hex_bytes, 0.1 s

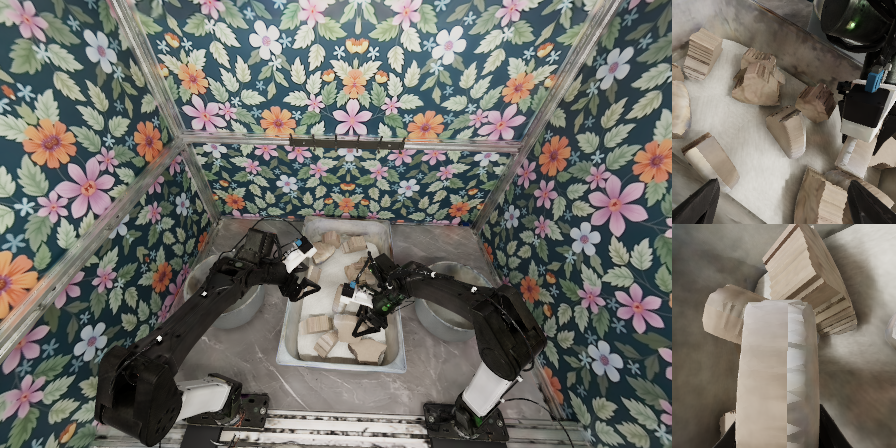R 71 754 309, -63 69 -34, 10 51 85, 37. L -66 644 404, 74 62 26, 46 -18 -87, 85. Camera 865, 1 72 69, 100 -1 0

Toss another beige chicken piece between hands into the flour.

80480A7FC7F380B8106AD7E47E27F681B7EB8C311A
